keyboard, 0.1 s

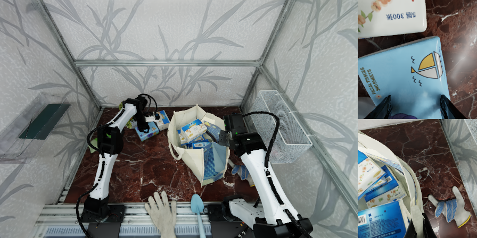R 238 608 398, 16 79 60, 97 -3 -23, 8. L -221 817 611, 15 99 4, 31 -1 -95, 61. Camera 881, 0 76 65, 100 0 0

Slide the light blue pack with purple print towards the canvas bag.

R> x7 L> d2 s5 x1
